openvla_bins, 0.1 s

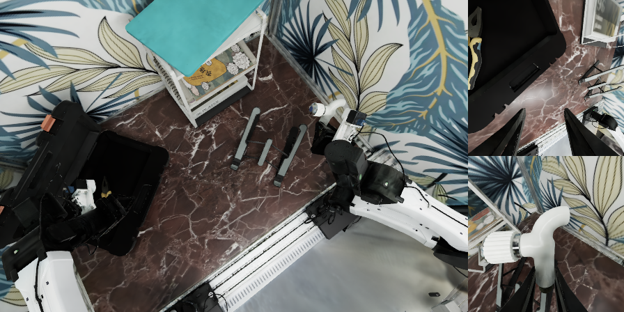R 263 -88 641, -6 -76 65, 95 15 26, 28. L -308 139 613, 28 -20 94, 71 -61 -34, 55. Camera 814, 2 -25 -97

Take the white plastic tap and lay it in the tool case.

128 128 128 128 129 128 0 128 128 128 128 128 128 149
